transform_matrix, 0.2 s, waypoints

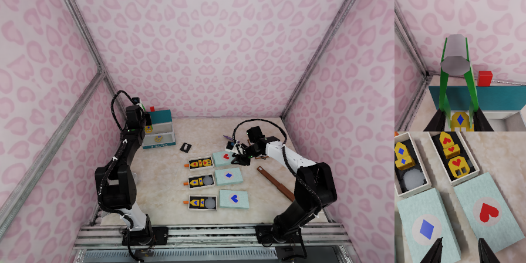R 338 -135 107, 15 55 -82, 96 -26 0, 40. L 534 358 263, 91 15 -39, 16 -99 0, 32. Camera -112 66 893, 64 0 -77, -1 -100 0
right matrix: 0.218 0.965 0.147 0.338 0.794 -0.263 0.548 -0.135 0.568 -0.003 -0.823 0.107; gripper: 0.040
left matrix: 0.381 0.155 0.911 0.534 0.056 -0.988 0.145 0.358 0.923 -0.004 -0.385 0.263; gripper: 0.032

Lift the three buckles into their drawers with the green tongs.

right matrix: 0.221 0.964 0.146 0.338 0.793 -0.264 0.548 -0.135 0.567 -0.006 -0.823 0.107
left matrix: 0.394 0.106 0.913 0.514 0.036 -0.994 0.100 0.342 0.919 -0.007 -0.395 0.323; gripper: 0.022
